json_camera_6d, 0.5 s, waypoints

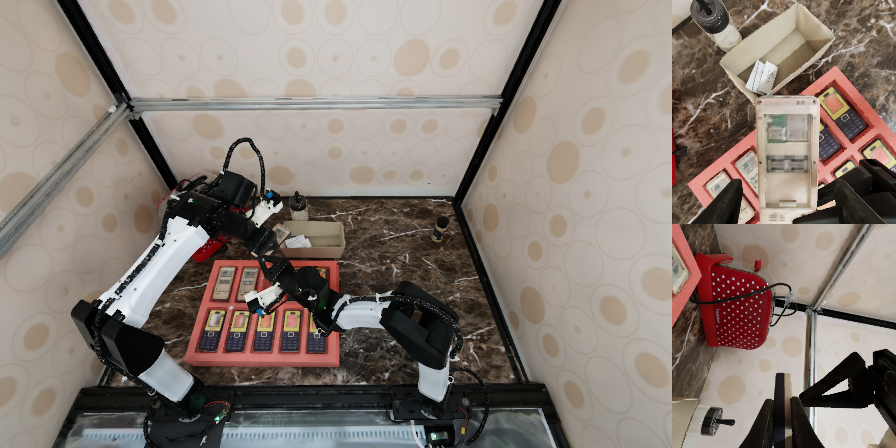R -195 97 784, -78 -49 40, -12 -50 -86, 14. L -188 39 777, 30 28 91, 78 49 -40, 64. Camera 885, 0 -64 -77
{"right": {"position": [-0.195, 0.097, 0.784], "rotation": [-0.619, 0.712, -0.331, -0.119, -0.502, -0.856], "gripper": 0.014}, "left": {"position": [-0.188, 0.039, 0.777], "rotation": [0.555, -0.829, 0.071, 0.778, 0.486, -0.398], "gripper": 0.064}}

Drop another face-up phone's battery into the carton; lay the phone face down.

{"right": {"position": [-0.196, 0.099, 0.786], "rotation": [-0.614, 0.712, -0.339, -0.121, -0.510, -0.851], "gripper": 0.000}, "left": {"position": [-0.186, 0.044, 0.786], "rotation": [0.553, -0.829, 0.082, 0.782, 0.483, -0.393], "gripper": 0.064}}
